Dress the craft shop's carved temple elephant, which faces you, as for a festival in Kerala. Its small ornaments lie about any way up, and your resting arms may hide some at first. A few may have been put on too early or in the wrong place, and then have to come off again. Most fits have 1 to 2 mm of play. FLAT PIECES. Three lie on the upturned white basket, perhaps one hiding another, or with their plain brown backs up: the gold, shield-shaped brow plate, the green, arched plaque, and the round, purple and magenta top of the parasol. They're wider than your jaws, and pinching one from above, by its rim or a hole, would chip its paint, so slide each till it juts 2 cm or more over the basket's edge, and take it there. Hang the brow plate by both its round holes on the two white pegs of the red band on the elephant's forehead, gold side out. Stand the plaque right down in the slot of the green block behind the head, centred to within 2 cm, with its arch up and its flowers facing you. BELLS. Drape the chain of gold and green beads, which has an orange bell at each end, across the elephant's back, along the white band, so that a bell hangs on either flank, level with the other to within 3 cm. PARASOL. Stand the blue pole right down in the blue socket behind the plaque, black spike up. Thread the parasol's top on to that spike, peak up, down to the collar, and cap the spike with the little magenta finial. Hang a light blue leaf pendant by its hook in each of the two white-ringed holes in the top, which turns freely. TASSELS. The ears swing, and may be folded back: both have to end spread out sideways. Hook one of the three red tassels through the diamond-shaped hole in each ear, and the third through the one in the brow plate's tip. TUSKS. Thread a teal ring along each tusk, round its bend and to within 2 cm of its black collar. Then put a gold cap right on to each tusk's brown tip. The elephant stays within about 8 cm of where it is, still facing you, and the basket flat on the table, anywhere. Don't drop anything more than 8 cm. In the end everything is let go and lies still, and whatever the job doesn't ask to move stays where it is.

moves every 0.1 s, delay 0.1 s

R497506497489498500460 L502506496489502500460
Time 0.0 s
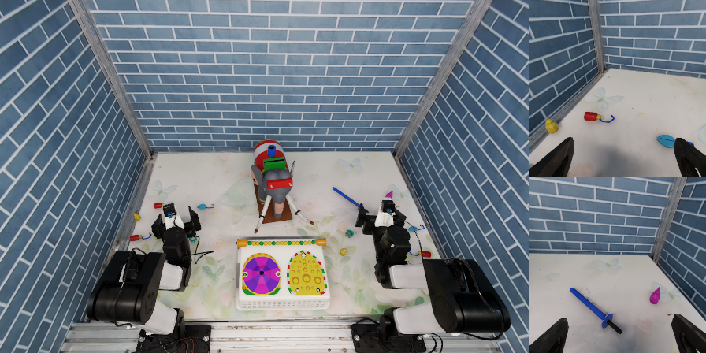C550 R598686375515512598598488486093 L426693371468516594595501532092

R493512493479497500460 L505512492478504500460
R489497483470495502470 L511496482470508498471
R485486474464493504491 L516484475464511496492
R480488462456491505495 L524481465455517495500
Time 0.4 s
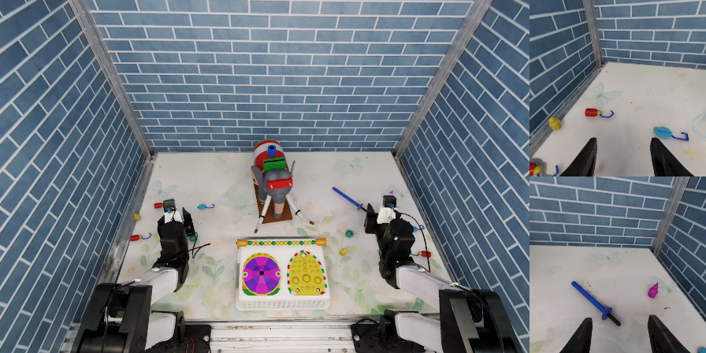C550 R597677374514524596598487489045 L428685370473527593596504527046

R477498451447489506500 L531487455446523495500
R474504443437487505500 L536487450438527494500
R472499438432485504500 L539480445435529493500
R473490442437487504500 L540473448439529494500
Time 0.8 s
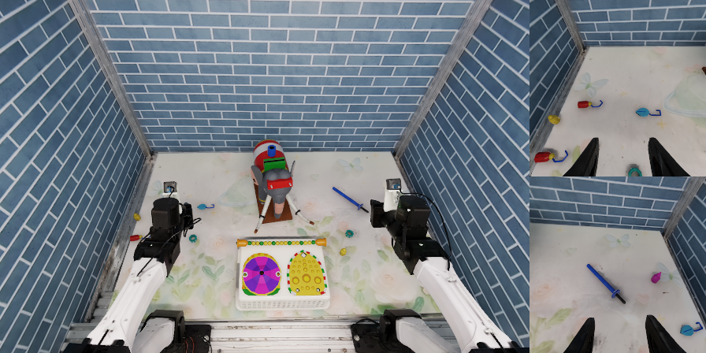C550 R592668368505557582599489501045 L436673366490558581600507507046

R476487447442488504500 L540473452444528495500
R481492455453491504500 L532482459454523496500
R487497462464493503500 L523491465465517497500
R490503472475495502500 L514500473476511499500
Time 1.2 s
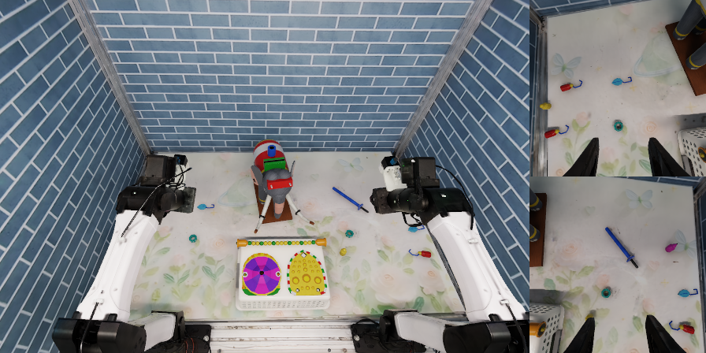C550 R587660363497585552599496512045 L444660361507584553599501484046

R492499484485496502500 L508498485485507500500
R493498490492496502500 L505496492492504500500
R494499492495497501500 L503497495496503500500
R494499494497497501500 L503499495497502500500
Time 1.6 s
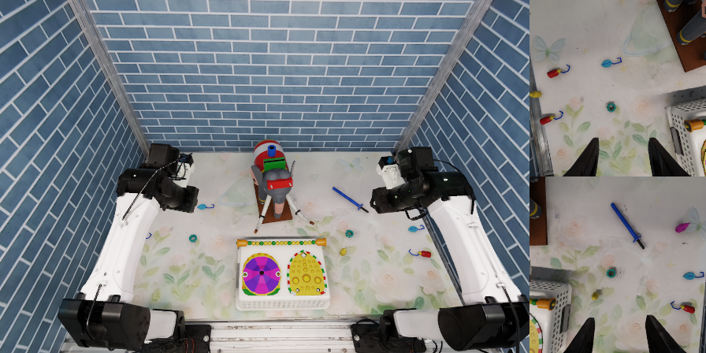C550 R586660360496591542599498514045 L446660358509590543598499480046

R495499496498498501500 L502498497
R495498497 L502498498
R495498498 L502497499
R496498498 L502498499
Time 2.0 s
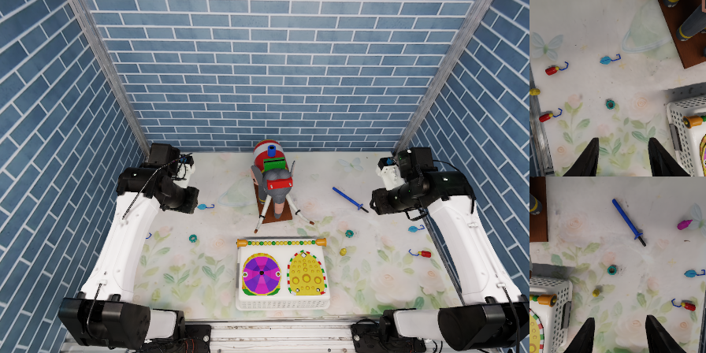C550 R585660359495591541599498515045 L446660358510591541598499480046

R498500499
R499500499
hold
hold
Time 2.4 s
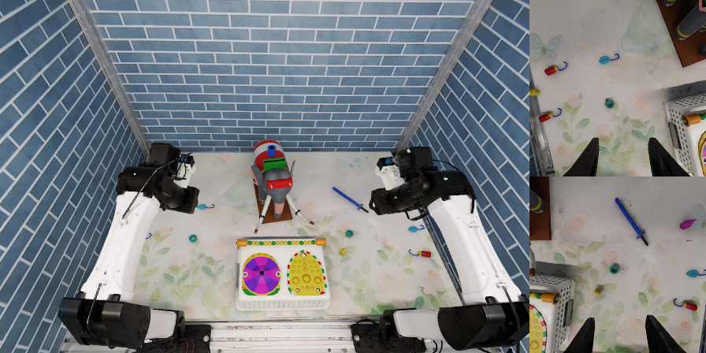C550 R585659359494591540599499516045 L447660357510591541598499479046

hold
R490507498500486499500 L509505498502513500500
R481513496501473499500 L519510495503525501500
R468526493500457498500 L532521491503540501500
R459536490499447498500 L542528488504550501500
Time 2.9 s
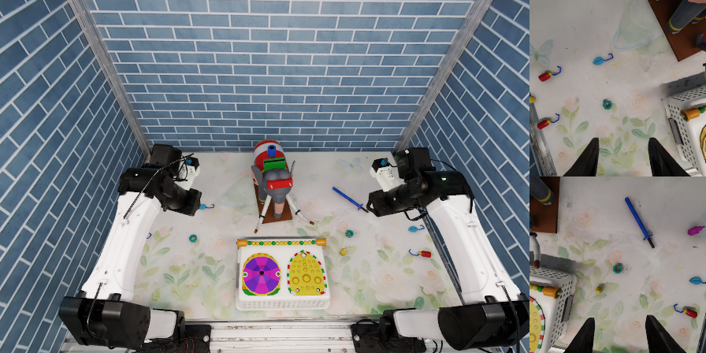C550 R581663357488592537594499535045 L451663356517591537592499461046

R452539488502439500500 L549536487505557499500
R448540487504435502500 L552542487505561497500
R449542486506437505500 L551541486506560495500
R450541485507439507500 L550540486507557493500
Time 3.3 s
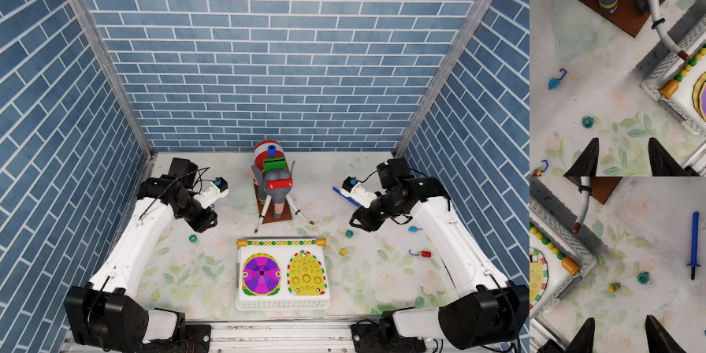C550 R566675352469593522557500582045 L465676350535591521557497418046

R458534487507448508500 L543534487507548492500
R463527488506456509500 L537527488507541492500
R472520490504467508500 L528518491505531493500
R478517489502475507500 L522515492504524493500
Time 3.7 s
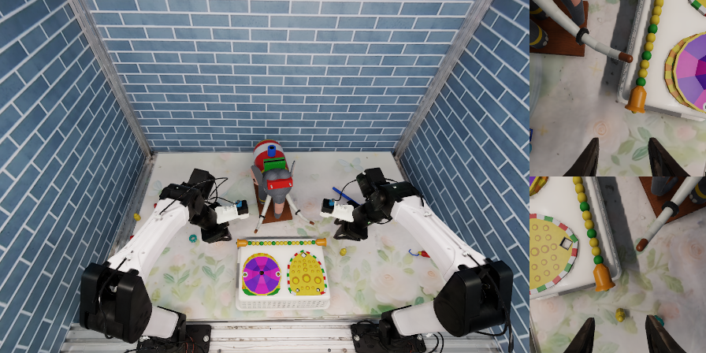C550 R554685349456589508514498599045 L476685347546589507516499401046

R485514490500483505500 L515513492501515495500
R490513490498489504500 L510512491499510496500
R494510491497494503500 L506509493498506497500
R496508491497496502500 L504507494498503498500
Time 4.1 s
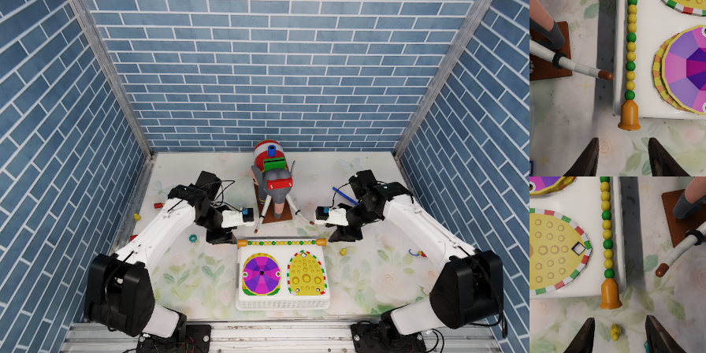C550 R551687348452588504501496600045 L479688346549587503503501400046

R497507492497498501500 L502506494497502498500
R498507492496499501500 L502506494497501498500
R499507492496499501500 L502506494497501498500
R499507492496500501500 L501505494497500498500
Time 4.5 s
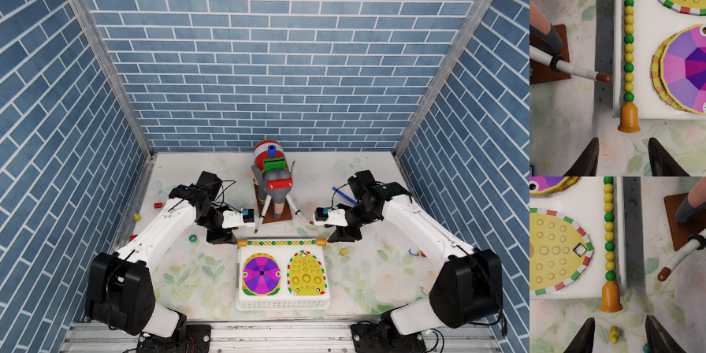C550 R550687348452588503499496600045 L480688346549587502502501400046

R499506493496500501500 L501504495
R499503495 L501502497
R499501498
hold
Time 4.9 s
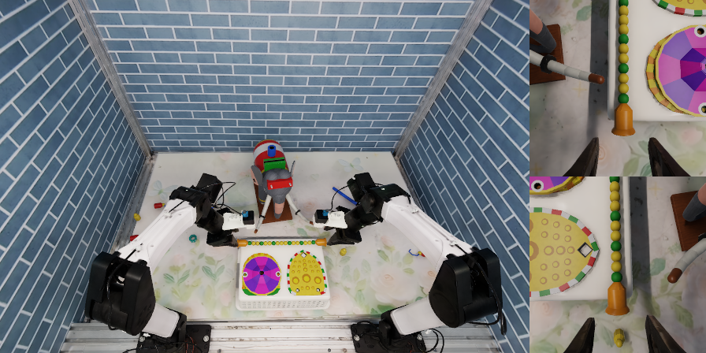C550 R550688346451587501499499600045 L480689344550586500501499400046

hold
hold
R496510503501503499500 L505509505501498501500
R491519507502505498500 L511518509502496502500
R489524506501504498500 L513523508501496502500
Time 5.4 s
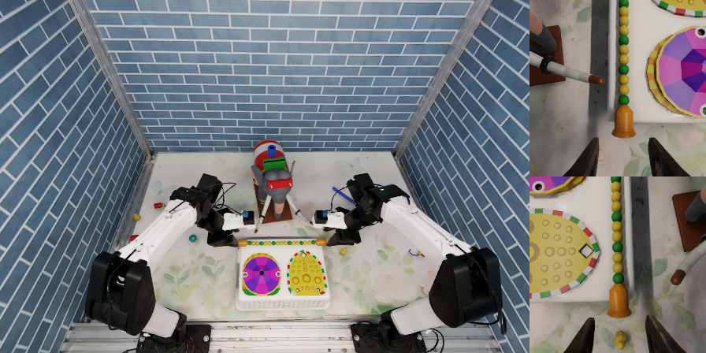C550 R548691345451587499499501600045 L481691344551586500501499400046

R490522507502504498500 L512524506501496502500
R494516507502503498500 L506518505501497502500
R497512504502502497500 L503514503500498503500
R498505505503500499500 L502506504501499502500
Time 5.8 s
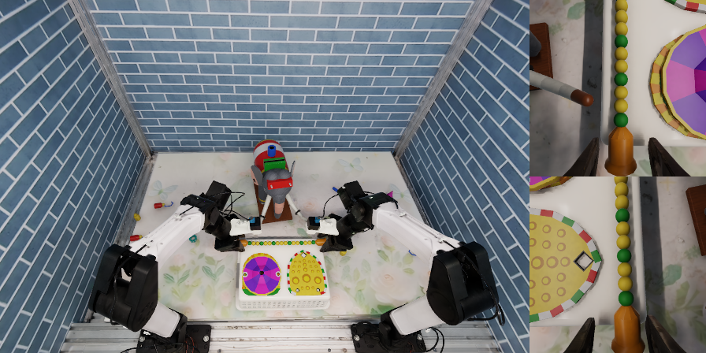C550 R545697344451587498500502600045 L485697344551586499501498400046

R499501504503499500500 L502502503501500501500
R500500504 L500501502
R500500504 L499501502
R500500504 L499501502
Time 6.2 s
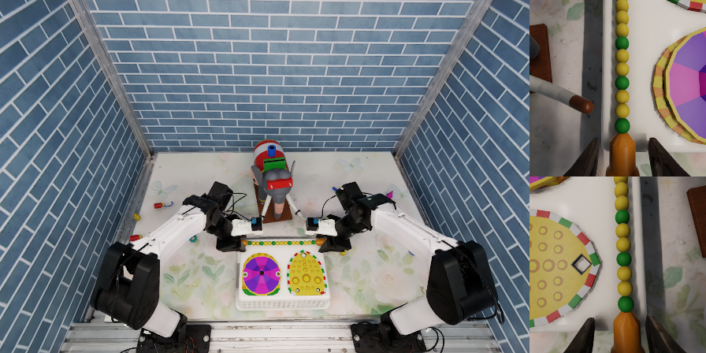C550 R545698345451587499500502600045 L486698344551586499501498400046

R500500503
R500500503
R501500503
R501500503
R501500502
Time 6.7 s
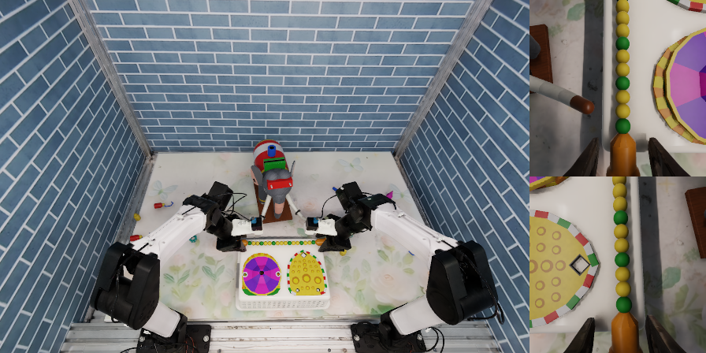C550 R545698345451587499500501600045 L486698344551586499501498400046

hold
hold
R501500501500501499470 L500500501500500500470
R501500501500501499470 L500500500500500500470
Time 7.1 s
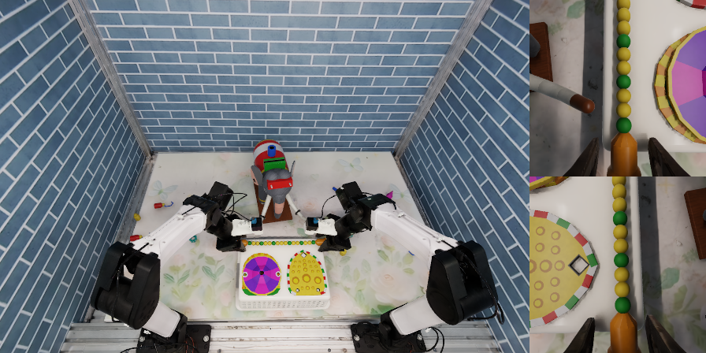C550 R544698345451587499499500600032 L485698344550587499501498400032

R501500501500501499483 L500499500500500500483
R502501500500501499494 L500499500500500500490
R502501501500501499494 L500499500500500500490
R502501500500501499494 L500499500500500500490
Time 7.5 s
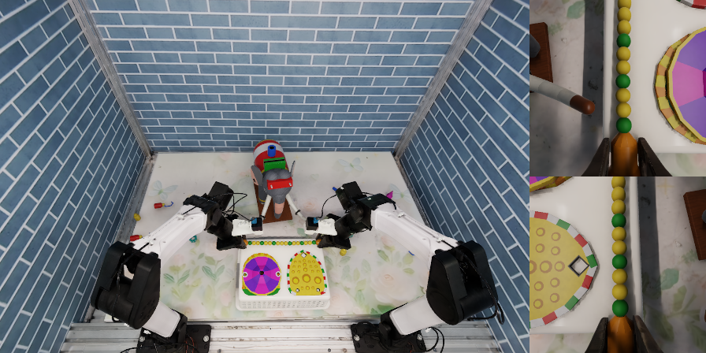C550 R544697345450587500499500600021 L486698344550587499501498400026

R501500500500500499504
R502501500
R502500501
R501500501
R500483508512496499500 L498486502509493502490
R499465516524491500500 L496473503519487503490
R498453519530488501500 L496462500525485504490
R496445519532488503500 L494458499526485504490
R497443517529489503500 L493455503525487504490
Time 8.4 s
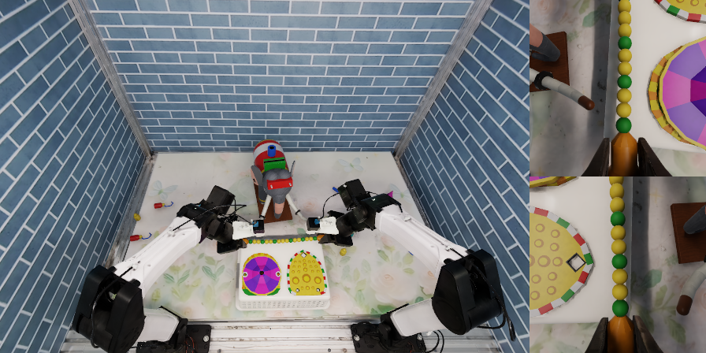C550 R545689349451586513491480598021 L487688342548585520509518402026

R497445513526491503500 L493454504523488504490
R502440514523494503500 L492448508523492505490
R507435515522498503500 L492439512524496506490
R507426516523499504500 L494434519524498506490
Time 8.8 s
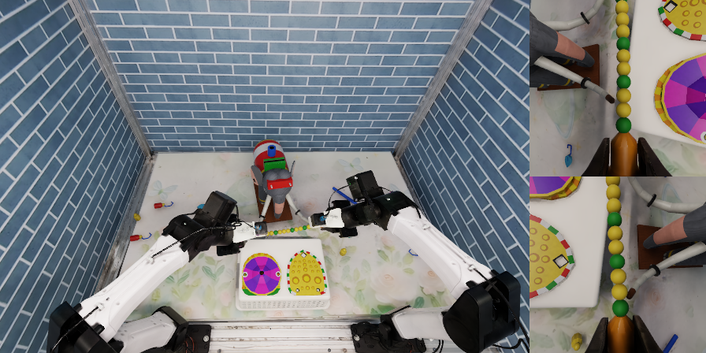C550 R544674353448581528486459590021 L487674342544580541512539409026

R505422517523500504500 L495434522523499507490
R501426526524499505500 L494435530523499506490
R498431535525499505500 L492436538524498504490
R494445546524498506500 L494447548524501502490
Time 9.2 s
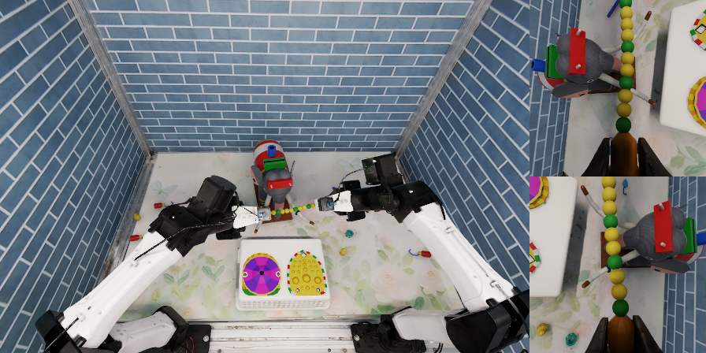C550 R545653360445570546488439579021 L488653349543570557511558420026

R489455555523497507500 L496455556524503500490
R488466565523497506500 L496465566524503501490
R489469571524497506500 L495471572525503501490
R489470574524497506500 L493472575525502501490
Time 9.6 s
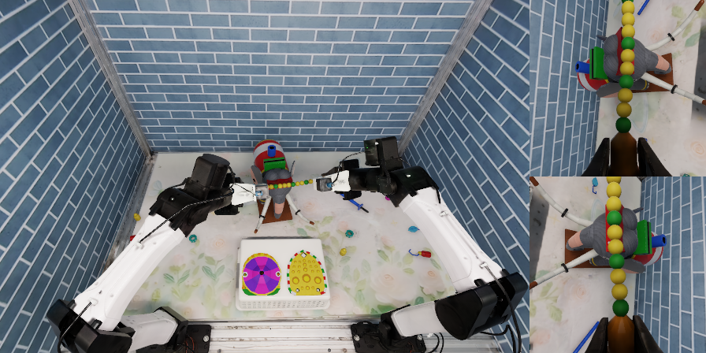C550 R543648377444562555488429569021 L485647367540562567510570429026

R489469574524497506500 L491471576526502501490
R489469573525498506500 L490468576527502501490
R490468572525498506500 L489467576527502501490
R491469572524498506500 L489467575526501501490
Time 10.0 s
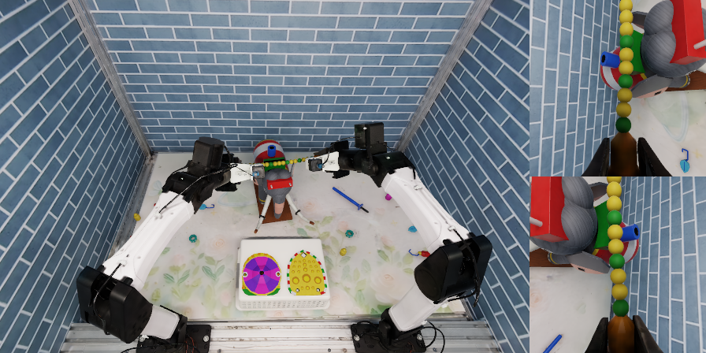C550 R540648399442553562490420558021 L482648389539553575508580440026

R492469572524498506500 L488467575526501501490
R493473567522498505500 L488472569524501501490
R494478562519498504500 L487476565521500501490
R495485550514498504500 L489485553516500501490
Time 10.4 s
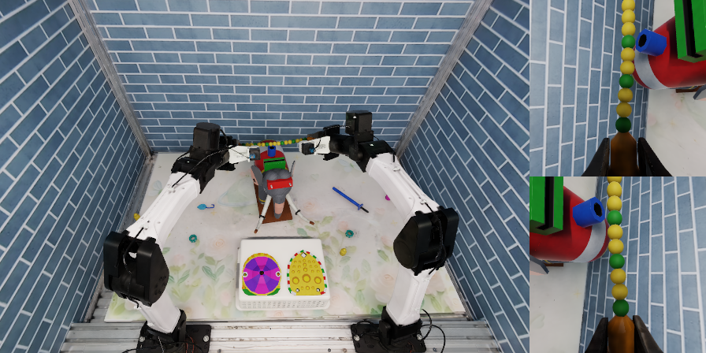C550 R537649420441542568492412547021 L479648411538543582506587451026

R497493541510499503500 L490492543512500500490
R499505524502499504500 L493508527504500496490
R500513515496499505500 L494522518498499493490
R500521506490498508500 L496525511494500489490
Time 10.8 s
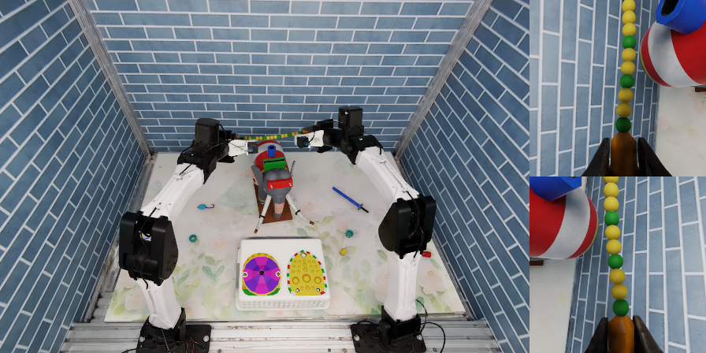C550 R536655430440542568492412548021 L478655420539543581507587451026

R499526503487498510500 L498526507492500486490
R498523501485497514500 L499527506491501482490
R496519501484496517500 L500525506491502479490
R495520501484495520500 L502521507493502476490
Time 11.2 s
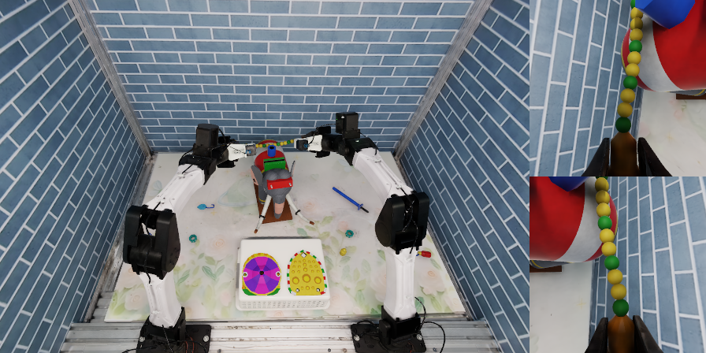C550 R536665430437547561499420560021 L478665420545548575518578440026

R494520501484495523500 L504517507494503474490
R492513502487494525500 L505512506497504473490
R491507502489494526500 L505507507499505472490
R490503502492493527500 L506502507501505471490
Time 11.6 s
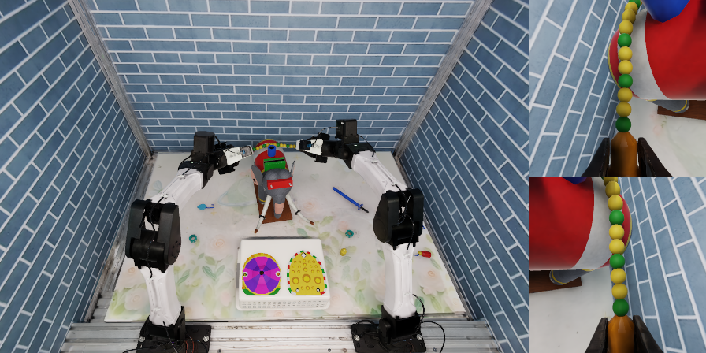C550 R535673431427544552512433573022 L479673421557543570533565432026

R490500502493493528500 L506499507503505471490
R490497501495493529500 L506497506505504471490
R490494501497493530500 L506495505507504471490
R485492496499493530500 L512492502509504471490
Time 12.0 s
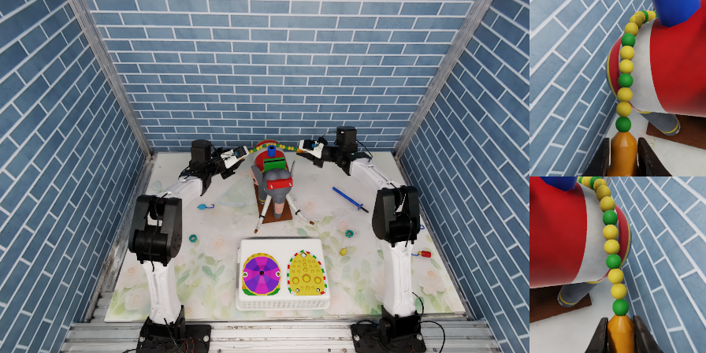C550 R533677431417530547526446580022 L482678422568529567547552429026

R479490492501492530500 L517490499510504471490
R478501490499493527500 L517501498508504475490
R480513490497494523500 L516514497505503478490
R485508492499495515500 L510509498505501486490
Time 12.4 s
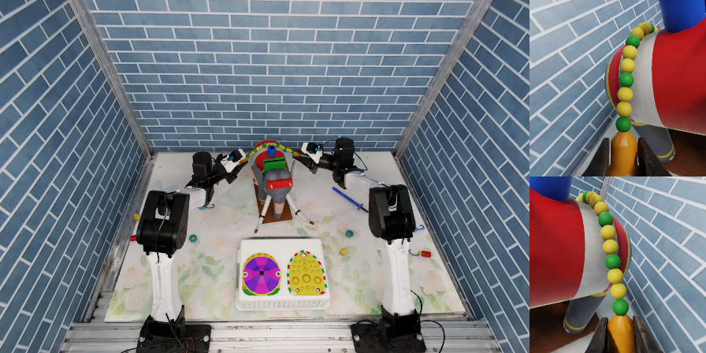C550 R529682430411511545537459583022 L486683423574510566558541429026

R493498496502497509500 L502501500505499492490
R500491499503499505500 L497497500503498496490
R504490500504500504500 L497497500503499498490
R503492500504500503500 L497497500503499498490
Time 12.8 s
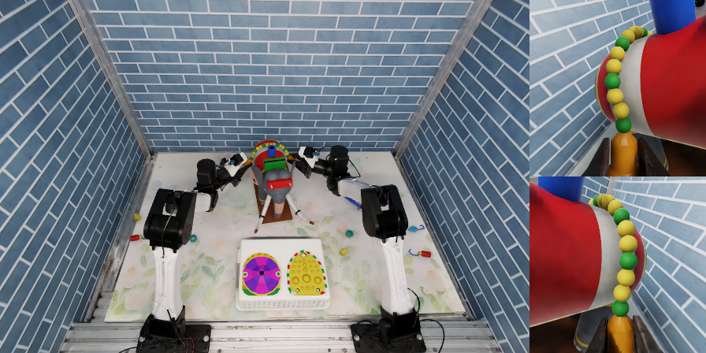C550 R526683429410506543538462585021 L488684422575505566560538429026

R503494499504500502500 L497498500504499499490
R503495500503499501500 L497498500504499499490
R502496499503499501500 L497498500504499499490
R502496500503499501500 L497499500503499499490
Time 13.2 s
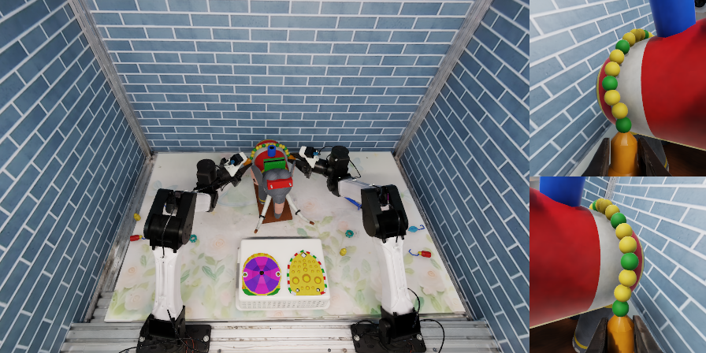C550 R526683429410504543538462584021 L488683422575503566560539430026

R501497500 L497499500
R500498499 L498499500
L498499501
L498500501
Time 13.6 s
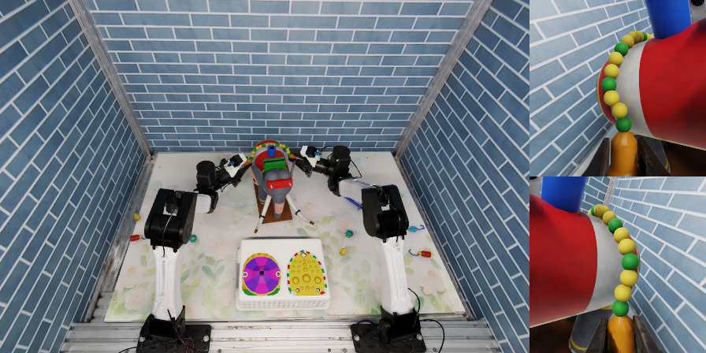C550 R526681429410502543538460583021 L488683422575501566560540431026

hold
hold
hold
hold
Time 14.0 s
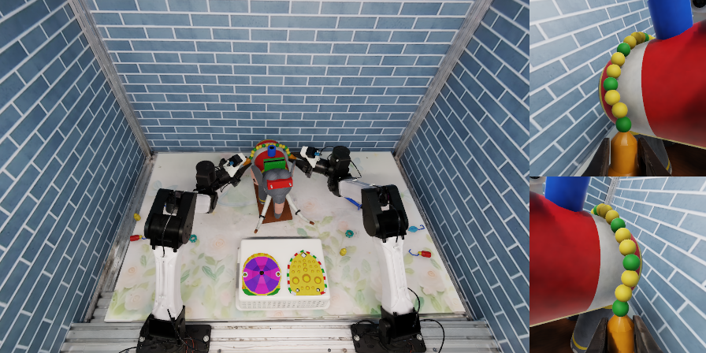C550 R526682429409503542537460584021 L487683422575501566561540431026

hold
hold
hold
hold
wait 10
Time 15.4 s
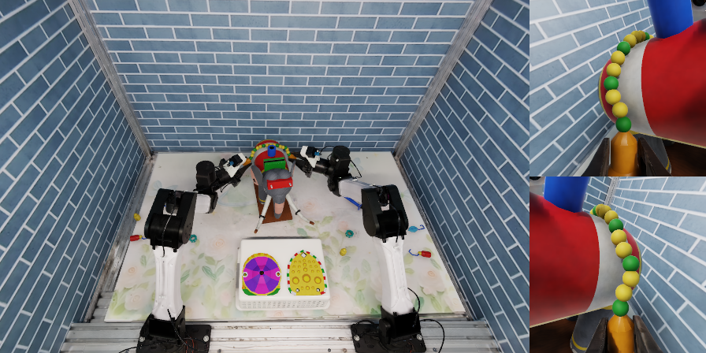C550 R526682429409503542537460584021 L487683422575502566561539431026

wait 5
R501500500500501500521 L500499500500500500537
R501500500500501500521 L500499500500500500537
R501500500500501500514 L499499500500500500524
R502500500
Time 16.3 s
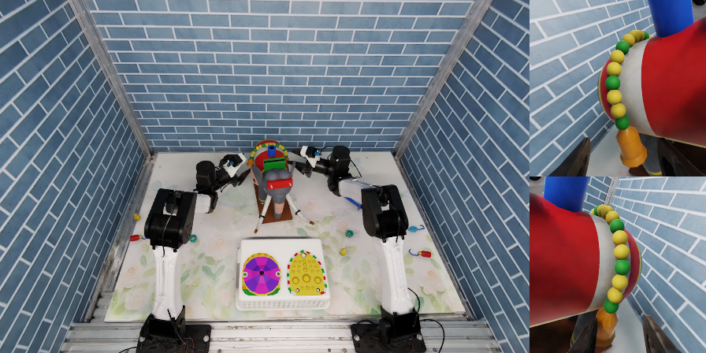C550 R526682429409503542537460584041 L487683422575502566561539431062

R514497495501500500500 L486495491502500501500
R526493491503500500500 L473490482503500501500
R531495488 L468499470498501506500
R528489486503499500500 L470497463496502510500
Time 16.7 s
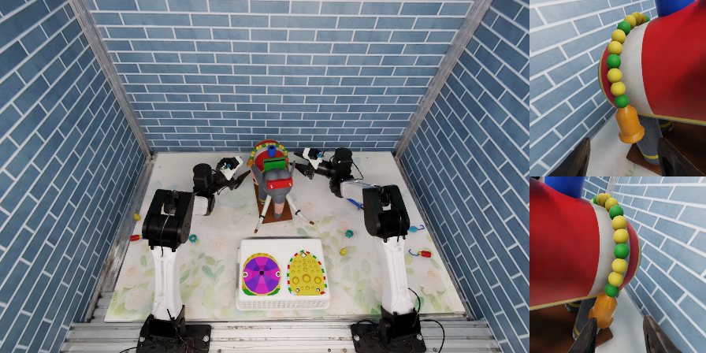C550 R533687428410505544539463584041 L480689419573507568562535430062

R517479487505498501500 L494485447492509518500
R508476487506498501500 L514481433487515524500
R502477489506498501500 L525465430488518530500
R499480491504498500500 L528456432490520533500
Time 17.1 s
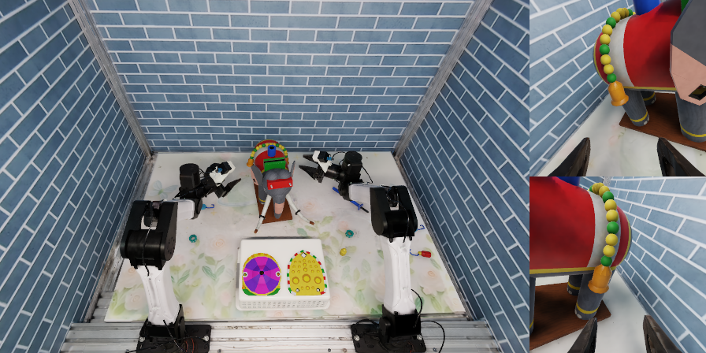C550 R538687427411504545540463584041 L477681404573526563551540424062

R498481492504497500500 L533462440489526534500
R498481493504498500500 L534470447487529534500
R498481493504498500500 L532485459485530528500
R497481493504498500500 L530496466483530523500
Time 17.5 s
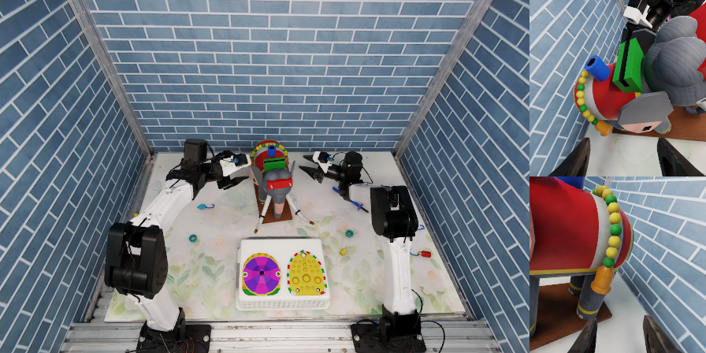C550 R538686426411504545540463584041 L488660395575548545519550416062

R498483494503498500500 L521513478482525517500
R499490496 L514520484483520512500
L509516489488514506500
R500506500 L508506495493510502500
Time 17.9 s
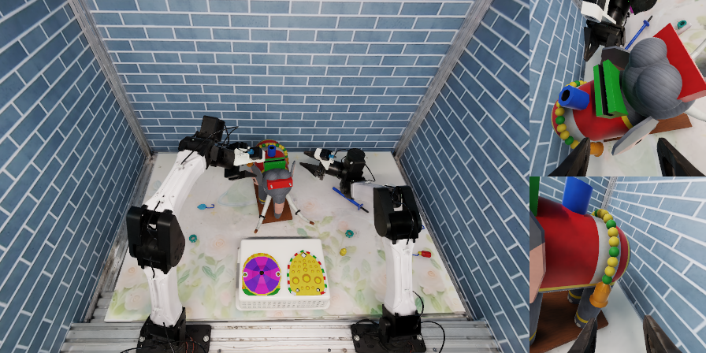C550 R538680425410502543539459583041 L494663396573564525495540409062

R500507500 L508499492497507500500
R500506501 L507495491498506498500
R500506501 L506495489498505498500
R500505501 L506494491499505497500
